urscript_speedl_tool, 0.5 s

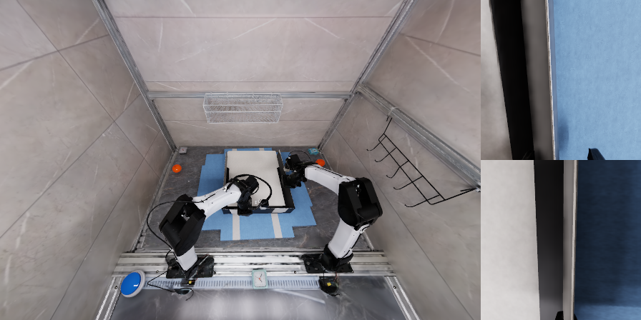R 277 755 431, -11 98 19, 99 11 1, 3. L 37 738 270, 20 98 -5, -1 -5 -100, 34. Camera 799, 0 77 64, 100 0 0

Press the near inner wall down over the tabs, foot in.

speedl(in_tool([0.001, 0.002, 0.000, 0.00, 0.00, 0.00]), a=5) # right
rq_move(255) # right
speedl(in_tool([-0.001, 0.004, 0.002, 0.00, 0.00, 0.00]), a=5) # left
rq_move(255) # left
